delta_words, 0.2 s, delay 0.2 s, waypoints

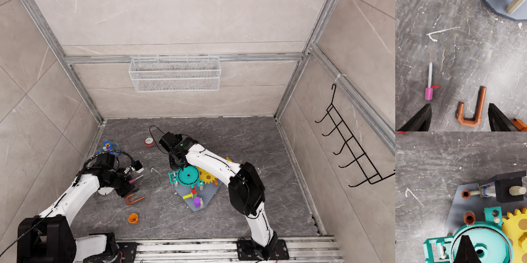R -84 766 444, -10 93 36, 98 4 18, 0. L -305 813 357, 35 90 26, 62 -2 -79, 66. Camera 896, -1 77 64, 100 1 0

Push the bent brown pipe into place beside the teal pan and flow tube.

R left 60 up 90 near 20 tipaway 27 cw 20 tipleft 21 open 23 L left 22 down 18 near 38 tipnear 13 cw 10 tipleft 24 open 1
